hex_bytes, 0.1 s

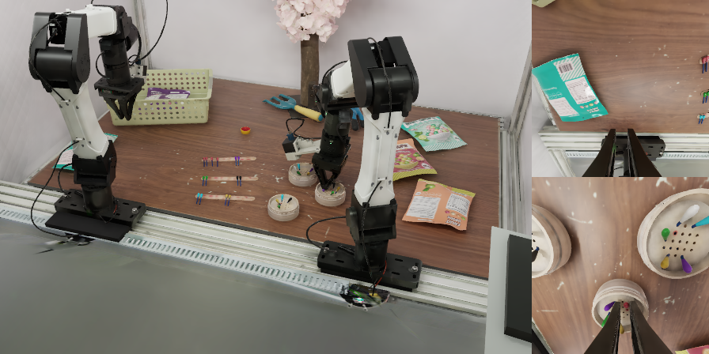R 138 790 1152, -10 100 2, 36 1 93, 14. L -348 687 1300, 1 100 4, 95 0 -31, 15. Camera 828, 0 56 83, 100 0 0

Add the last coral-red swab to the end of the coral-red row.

7FD804803800800800F7A800800800800800800D3D
